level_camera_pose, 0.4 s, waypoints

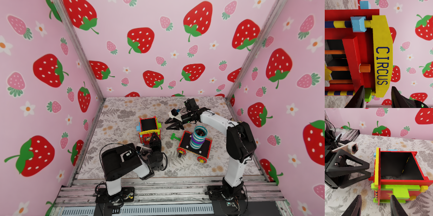R 42 674 461, -92 35 -18, -19 -1 98, 41. L -40 723 412, -15 1 99, 2 -100 1, 36. Camera 863, 1 74 67, 100 -1 0
R510669365408535482481499598041 L490681353485501599502400501036

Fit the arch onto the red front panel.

R510668365408535481480499598041 L489679349483501599501400501037
